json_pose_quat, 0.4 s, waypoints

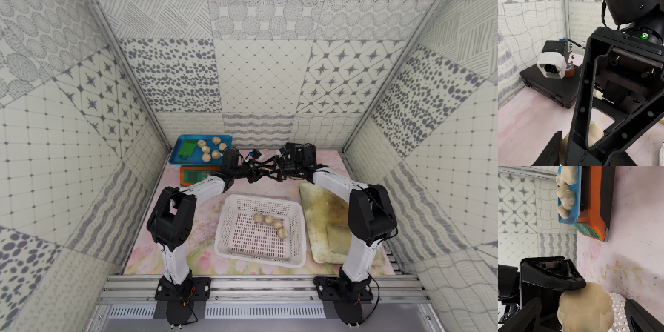R 436 -22 183, 19 93 -33, 5 -34 -94, 81. L 438 -15 188, 36 -89 -27, -93 -37 1, 42. Camera -46 60 799, 63 0 -77, 0 -100 0
{"right": {"position": [0.436, -0.022, 0.183], "rotation": [0.573, -0.813, 0.037, -0.092], "gripper": 0.081}, "left": {"position": [0.438, -0.015, 0.188], "rotation": [0.341, 0.663, -0.443, 0.497], "gripper": 0.042}}

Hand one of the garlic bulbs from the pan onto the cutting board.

{"right": {"position": [0.441, -0.017, 0.181], "rotation": [0.573, -0.813, 0.035, -0.097], "gripper": 0.064}, "left": {"rotation": [0.341, 0.663, -0.443, 0.498], "gripper": 0.036}}
